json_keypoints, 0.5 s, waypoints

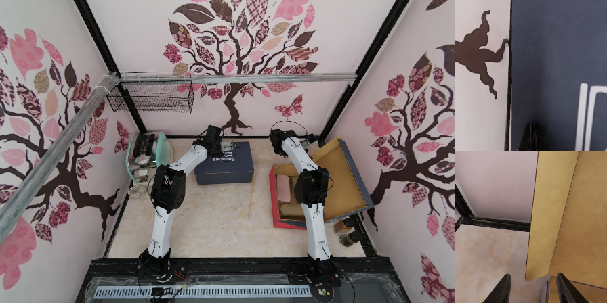R 489 -346 170, 18 -89 -42, -98 -20 1, 46. L 562 89 127, 65 -27 -71, -75 -9 -65, 0. Camera -102 31 887, 64 2 -77, 4 -100 0
{"right": {"points": [467.7, -239.4, 220.9, 521.2, -339.5, 169.7, 456.4, -352.7, 170.5]}, "left": {"points": [484.0, 121.5, 211.9, 554.6, 88.6, 120.0, 569.6, 90.3, 133.1]}}

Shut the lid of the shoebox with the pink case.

{"right": {"points": [469.9, -245.4, 235.4, 523.9, -347.6, 189.6, 459.9, -358.5, 184.7]}, "left": {"points": [476.1, 121.8, 243.5, 538.3, 87.8, 145.1, 565.8, 90.4, 168.1]}}
